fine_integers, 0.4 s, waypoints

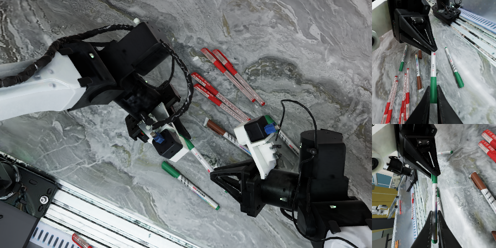R 174 -61 79, -16 84 -51, 62 -32 -72, 9. L 209 27 76, -19 -76 -62, -87 42 -25, 11. Camera 145 -10 746, 13 6 -99, 41 -91 0
17425,-6072,7875,-19608,-7930,-2332,885,20938,2718,7639,11512,-20957,8559,1068

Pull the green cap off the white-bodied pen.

14830,-7681,7464,-20293,-7129,-733,0,23243,5006,7442,13234,-21683,8039,0
